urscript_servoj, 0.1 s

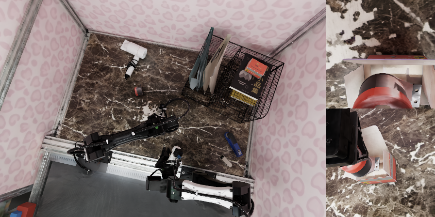R joints 97 64 44 -56 53 104, 112 -95 153, 77 22 -59, -5 -91 -41, 21. L joints -59 116 100 -72 -10 -53, 230 -18 103, 16 7 -98, -9 -99 -9, 49. Camera 159 -73 1068, 17 4 -98, 20 -98 0
servoj([1.6939, 1.1165, 0.7643, -0.9784, 0.9246, 1.8218]) # right
rq_move(199) # right
servoj([-1.0290, 2.0177, 1.7450, -1.2566, -0.1832, -0.9234]) # left
rq_move(125) # left

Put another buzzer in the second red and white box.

rq_move(201) # right
servoj([-1.0314, 2.0401, 1.7580, -1.2452, -0.1832, -0.9352]) # left
rq_move(239) # left
